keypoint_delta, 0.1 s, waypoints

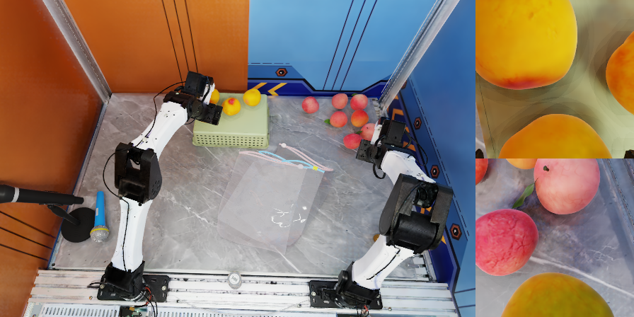R 444 853 531, 18 81 56, 96 0 -30, 51. L -118 818 676, 19 83 53, 95 -1 -32, 87. Camera 933, -1 86 51, 100 1 0

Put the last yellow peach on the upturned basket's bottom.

R486454502487501494481502511 L498482493505499502496498505
